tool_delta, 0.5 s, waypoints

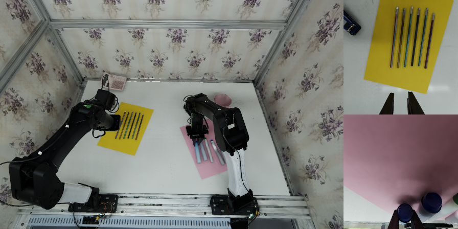R 129 844 402, 4 91 -41, 99 0 11, 14. L -261 714 427, 1 93 36, 100 0 -2, 15. Camera 868, 0 82 57, 100 -1 0

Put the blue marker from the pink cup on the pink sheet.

R508501493500517500496 L500500500500500500501
